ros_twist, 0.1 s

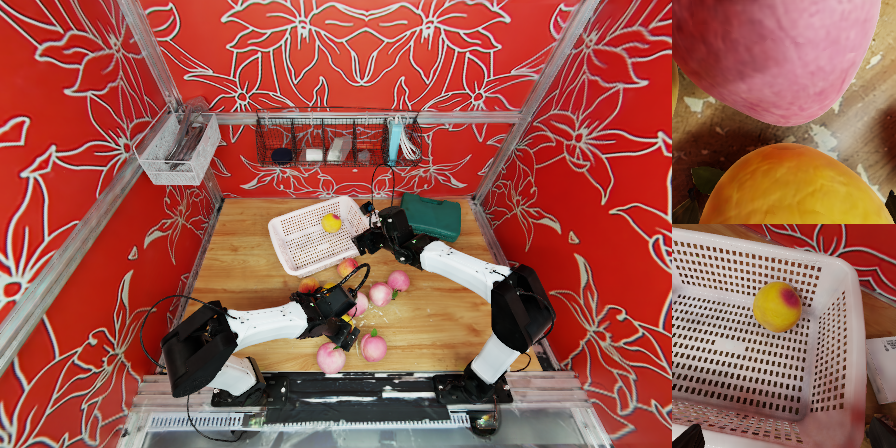R 415 -26 179, 69 44 -58, 57 -82 6, 88. L 158 56 33, 20 -33 -92, -63 -77 14, 98. Camera -132 74 869, 65 -1 -76, -1 -100 0

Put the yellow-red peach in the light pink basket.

right_twist: {linear: {x: -0.198, y: -0.183, z: 0.118}, angular: {x: 0.23, y: -0.13, z: 0.27}}
right_gripper: {position: 0.088}
left_twist: {linear: {x: 0.000, y: 0.000, z: 0.000}, angular: {x: 0.00, y: 0.00, z: 0.00}}
left_gripper: {position: 0.099}
